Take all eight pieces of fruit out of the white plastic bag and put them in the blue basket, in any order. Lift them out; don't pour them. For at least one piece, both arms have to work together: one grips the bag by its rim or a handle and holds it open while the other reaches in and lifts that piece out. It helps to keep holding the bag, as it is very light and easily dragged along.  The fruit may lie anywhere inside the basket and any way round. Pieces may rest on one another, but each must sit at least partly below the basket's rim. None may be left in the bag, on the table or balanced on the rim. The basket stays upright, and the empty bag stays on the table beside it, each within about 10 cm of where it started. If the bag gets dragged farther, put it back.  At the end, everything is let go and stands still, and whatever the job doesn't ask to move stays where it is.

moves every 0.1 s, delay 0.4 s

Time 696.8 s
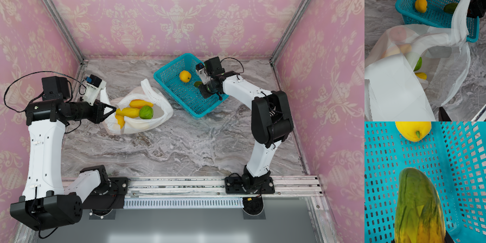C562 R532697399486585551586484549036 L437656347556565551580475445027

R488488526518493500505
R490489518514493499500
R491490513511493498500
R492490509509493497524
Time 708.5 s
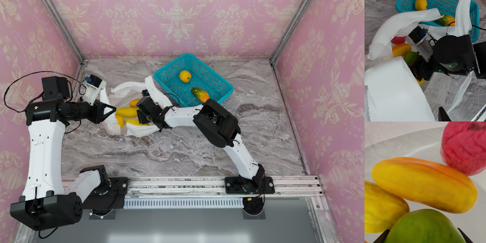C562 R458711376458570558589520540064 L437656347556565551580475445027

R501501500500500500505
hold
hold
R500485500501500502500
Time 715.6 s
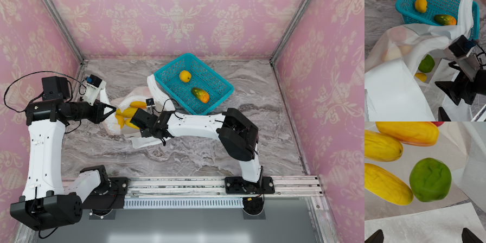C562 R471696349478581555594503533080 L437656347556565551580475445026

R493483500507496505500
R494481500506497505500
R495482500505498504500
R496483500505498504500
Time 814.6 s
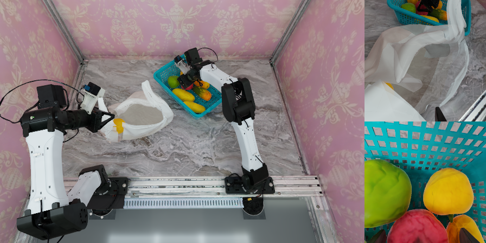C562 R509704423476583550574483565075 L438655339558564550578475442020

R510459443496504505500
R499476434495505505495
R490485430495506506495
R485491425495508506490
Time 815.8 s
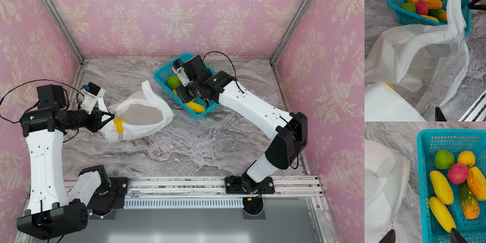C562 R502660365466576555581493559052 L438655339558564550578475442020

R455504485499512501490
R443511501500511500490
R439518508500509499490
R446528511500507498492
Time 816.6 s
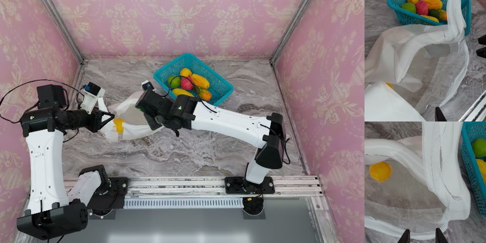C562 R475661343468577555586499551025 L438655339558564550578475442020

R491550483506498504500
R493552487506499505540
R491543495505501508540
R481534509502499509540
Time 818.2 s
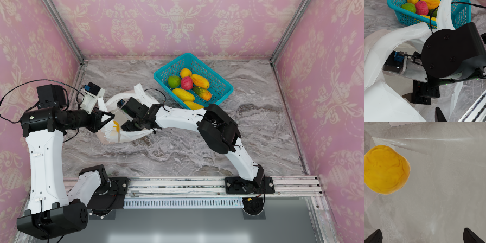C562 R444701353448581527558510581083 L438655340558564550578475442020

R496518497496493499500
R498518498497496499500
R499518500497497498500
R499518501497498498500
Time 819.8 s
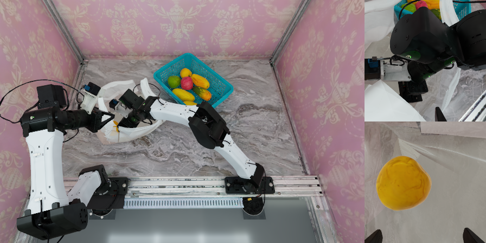C562 R437704354441580508537518591083 L438655340558564550578475442020

R477500495496502506500
R475500494495502506500
R475499491495502506500
R479498490495502505500
R484497491496501504500
R489497494497501503500
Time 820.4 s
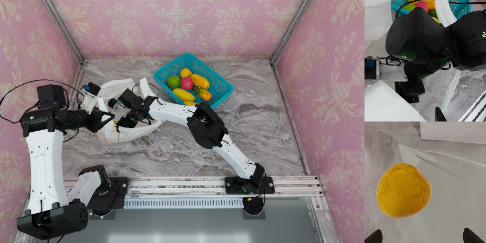C562 R433705355438579507537521590083 L438655340558564550578475442020

R494499496498501502500
R496501496
R496501496
R496501496
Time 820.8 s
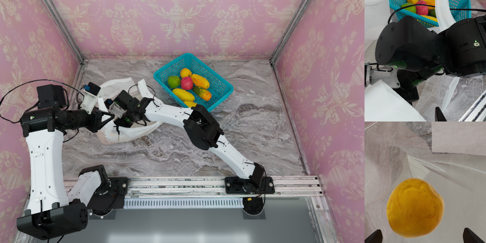C562 R428704353436576505537525589083 L438655340558564550578475442020

R497501496
R497500497
R498500499
hold
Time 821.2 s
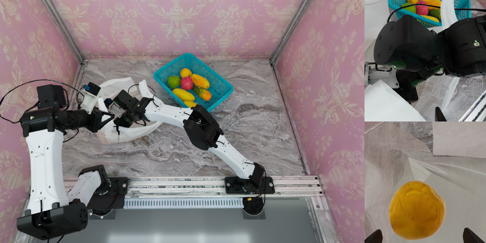C562 R428704353435576505538526589083 L438655340558564550578475442020

hold
hold
hold
R501502500
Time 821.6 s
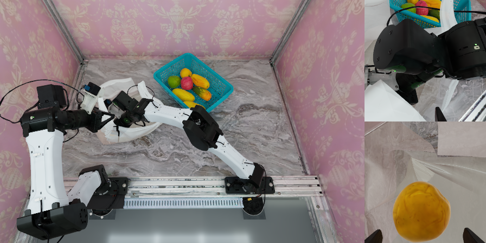C562 R427704352435576504537527589083 L438655340558564550578475442020

R501502500
R501502500
R501502500
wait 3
R499502500
R498504500500500501500
R493508500500500503500
R488510500501500504500
R484512500501500505500
R483514499500500506500
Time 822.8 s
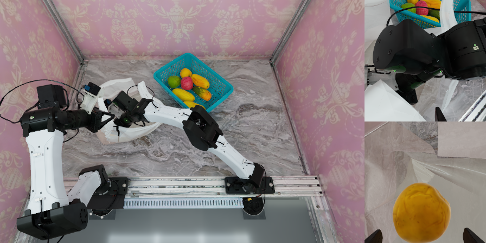C562 R427705352435576504537527589083 L438655340558564550578475442020

R482508499501500506500
R482501500501500507500
R484495500501500507500
R488496500501500505500
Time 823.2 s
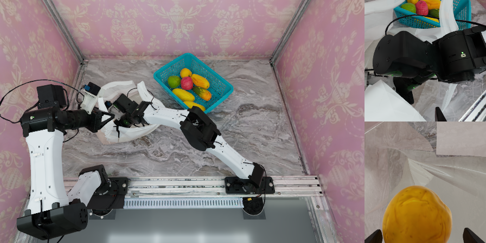C562 R425711352433574505537528589083 L438655340558564550578475442020

R492496499500500503495
R494497499500500502495
R494496498500500502490
R495496498500500502490
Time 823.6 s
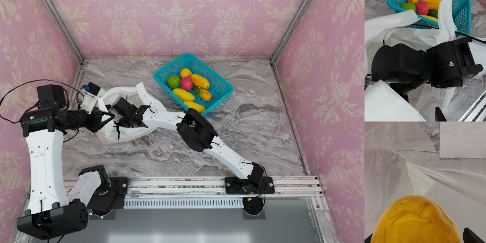C562 R421713353430571505536529589083 L438655339558564550578475442020

R495496498500500502490
R496496499500500501490
R497496499501499501490
R498496500501499501490
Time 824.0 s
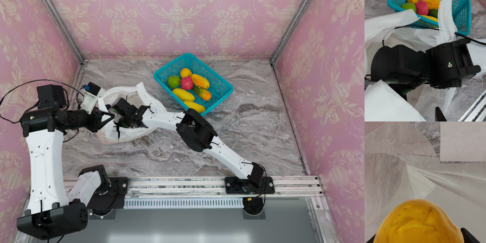C562 R421713353429571505536529589073 L438655339558564550578475442020

R500497500500499500490
R500497500500500500495
R500498500500500500495
R501499501500500500495
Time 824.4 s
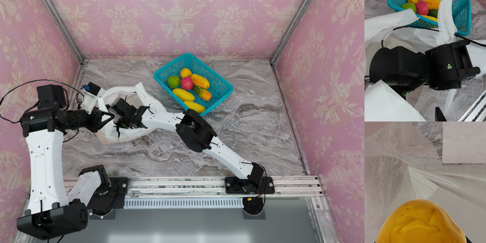C562 R420713352429570505536530589062 L438655339558564550578475442020

R501499500500500500505
hold
hold
R502480501501500502500
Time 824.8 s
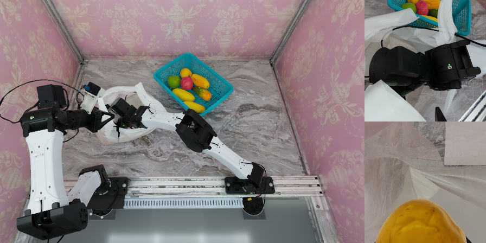C562 R419712352428570505535530589062 L438655339558564550578475442020

R503461502502500503500
R510450501502500502500
R517438500502499501500
R530435495505506499500
R542443489507512497500
R554455485509521494500
R553460482511527495500
R552461483513531496500
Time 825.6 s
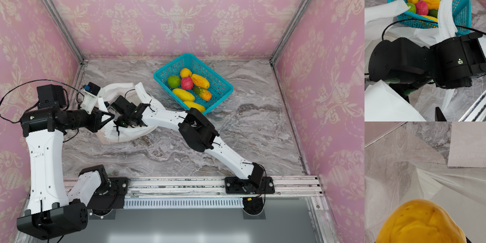C562 R422705351429570505535530589062 L438655339558564550578475442020

R552458486514533497500
R552453489515534498500 L498501500
R553453486515534497500 L498501501
R553452488513530495500
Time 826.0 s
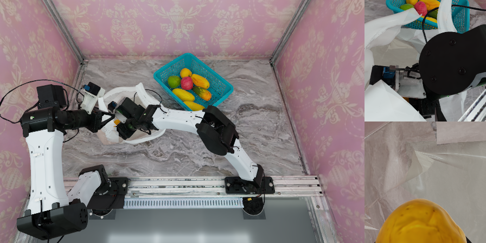C562 R439695343439577520552519583062 L438655339559564550577475442020

R554452494510526493500
R548442498507519494500
R540426499506514496500
R543421503505509499500
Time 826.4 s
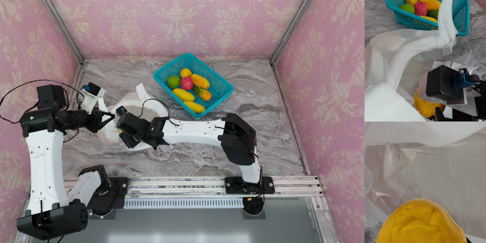C562 R450683334449575543572508569062 L438655339558564550577475442020

R552427506504507499500
R572454517502506496500
R583474526501505494500
R587494538500504493500
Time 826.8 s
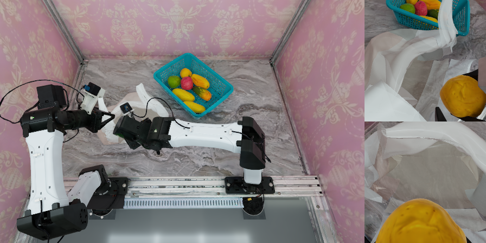C562 R459663330459573554581503558062 L438655339558564550577475442020

R583506541498501492500
R567516546498497493500
R554522550497494493500
R542525557498491495500
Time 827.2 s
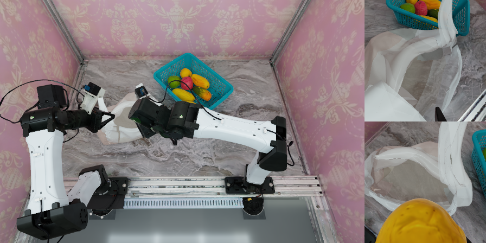C562 R480651337462574556584503553062 L438655339558564550577475442020

R534523561499489498500
R529523564501488499500
R526526566501487499500
R525529567500487499500 L502499501499499501490
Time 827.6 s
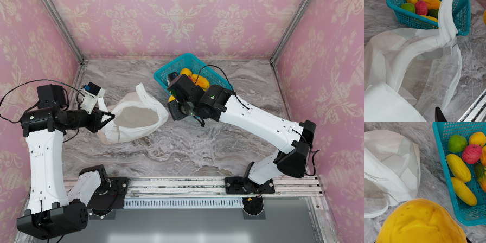C562 R501657352470579553586499550062 L438655339558564550578475442020

R525527567500488499500 L503499503
R521523562502488500500 L505499508498498501490
R517521556504488501500 L506498513498496501490
R511531539504489501500 L507498518498494501490
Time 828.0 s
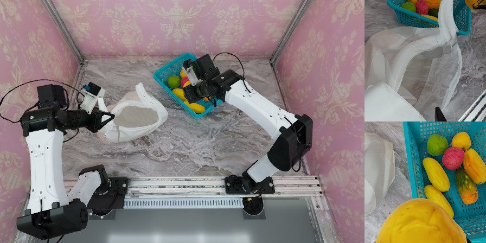C562 R516668377470583548584499554062 L438656339557565550578476442020

R507541526503490501500 L506497520499493501490
R502546514502492500500 L505497522499492501490
R501549508502493500500 L504496523499491502490
R500541505502495500500 L504495521499492502490
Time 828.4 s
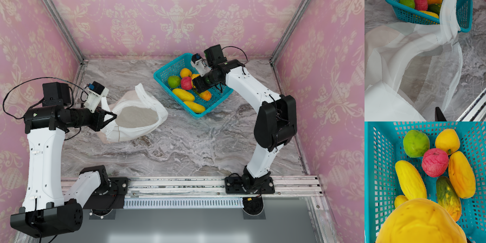C562 R523678393468584543581500559062 L440657341556568547578475442020

R500531505503497501500 L503495518500492501490
R499520506504498501500 L501494514501493500490
R500515505504499501500 L500496511501494500490
R501512503503499501500 L500494508502496499490
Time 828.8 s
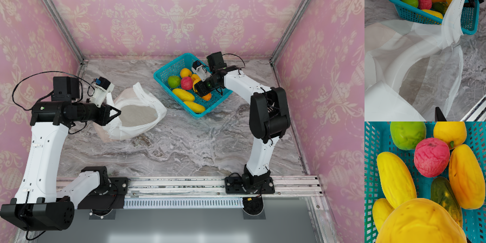C562 R525696397466585539577501564062 L443658346552572546581475446020

R502511501 L501494506502497499490
R502508501501499500514 L501494505502498499490
R502507500500500500513 L501494505503498499490
R503506499500500500508 L501493504503499499490
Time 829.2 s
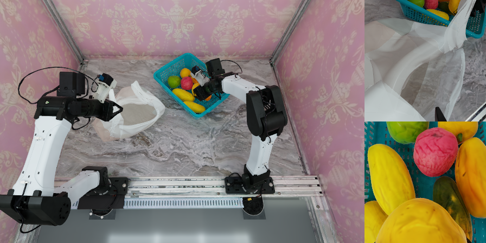C562 R524700398465584541576500565062 L443658348550574546583475450020

R503506498 L501494504
R503506498 L501495502
R503506497 L501497501
R503505498
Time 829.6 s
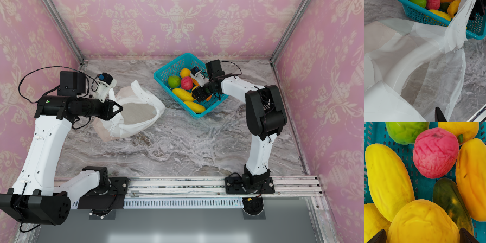C562 R524701399464583542576499566074 L443658349549573547584476451020

R503504499
R502502500
R502502500
hold
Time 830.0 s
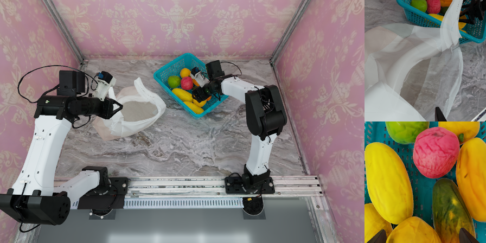C562 R524702398464583542576500566074 L443657350549572549584476452020

hold
R500488500501500500500 L501500499500500499540
R499475501503500501500 L501500499500500499540
R499458501504500501500 L501500499500500499539
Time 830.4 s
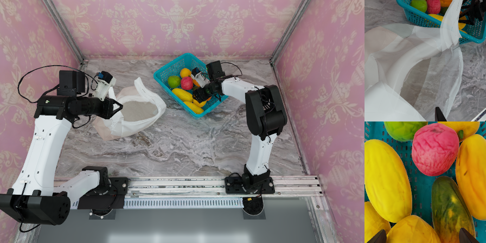C562 R525703398464583542576500565074 L443657350549572549584476452020

R499441501505500501500 L501501500499500500514
R498419500507500502500 L498497495501500500507
R498408496507499503500 L494493490502500500500
R504415485504499502500 L486491483
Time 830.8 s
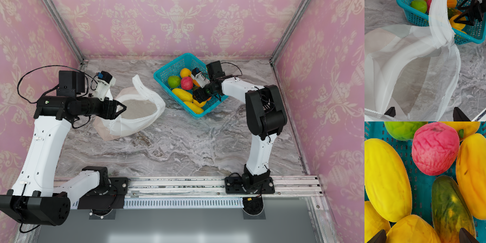C562 R525703398464584541576500565074 L443656350549572549584476451064

R511428474 L480491476
R517449466 L477492472497502500500
R522461465497500499500 L478495469495504500500
R522471469497500499500 L483496469495506499500
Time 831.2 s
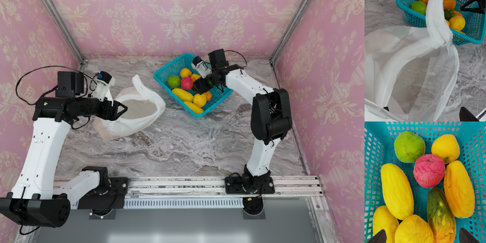C562 R524679400462579548575497566074 L442655348549571552585477452071

R520477472497500499500 L489498470495507499500
R514485477496499499500 L497499474496508498500
R510491481496499499500 L501500480496508498500
R505493486 L504501486497507497500
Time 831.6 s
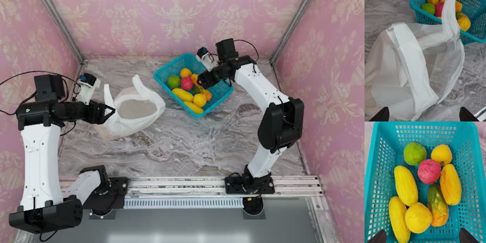C562 R529668393462580546576498566074 L431650342545571555587479456071

R503491489 L505502490497505497500
R502489491 L505501493498504497500
R501488492 L505501495498503497500
R501488493 L504501495498502497500
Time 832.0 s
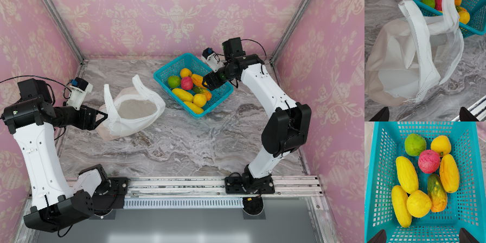C562 R533667389463582543575500566074 L428649337546572552586479453071

R501488493 L503501496498501497500
R501488494 L503501497498501498500
R501490496 L502501498
R500494499
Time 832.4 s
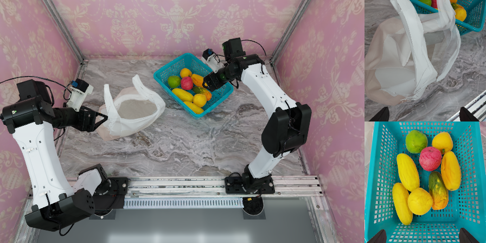C562 R533667388463583542575500566074 L429650336548572551584479451071

R499498501
R499499502
R499499502
R499500502
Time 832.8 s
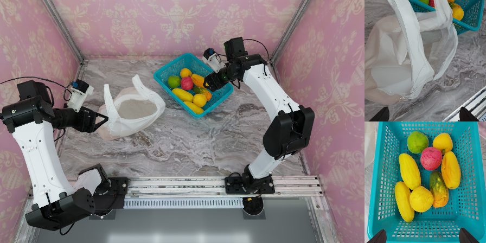C562 R533664386463582543575500566074 L430650335549572549584476451071

hold
hold
hold
hold
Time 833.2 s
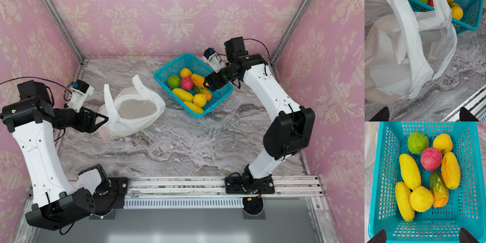C562 R533664386463582543575500566074 L430650335550572549584476451071

hold
hold
hold
hold
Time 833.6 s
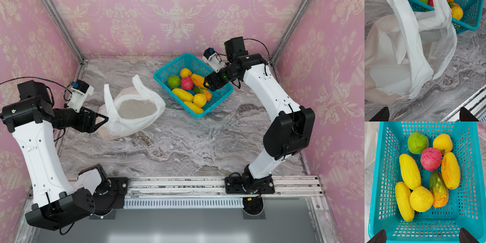C562 R533664386463582543575500566074 L430650335550572549584476451071

hold
hold
hold
hold
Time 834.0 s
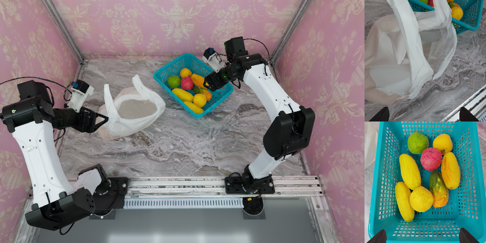C562 R533664386463582543575500566074 L430650335550572549584476451071

hold
hold
hold
hold
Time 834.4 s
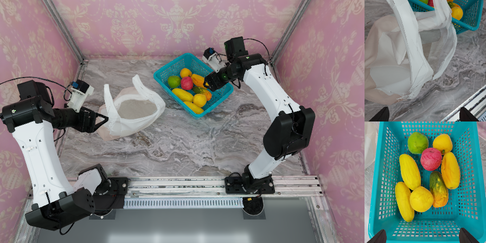C562 R533664386463582543575500566074 L430650335550572549584476451071

done
